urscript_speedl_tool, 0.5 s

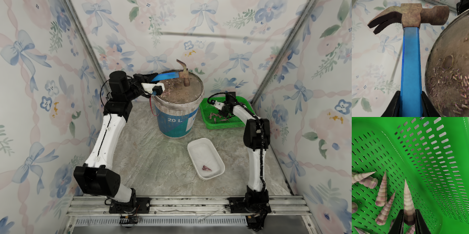R 347 821 736, -5 79 61, 45 -53 72, 14. L -88 407 558, 68 2 73, 19 96 -20, 25. Camera 884, 0 78 63, 100 -1 0

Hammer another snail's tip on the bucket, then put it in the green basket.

speedl(in_tool([0.000, 0.000, -0.001, -0.01, 0.00, -0.01]), a=5) # right
rq_move(172) # right
speedl(in_tool([0.000, 0.000, 0.000, 0.00, 0.00, 0.00]), a=5) # left
rq_move(255) # left
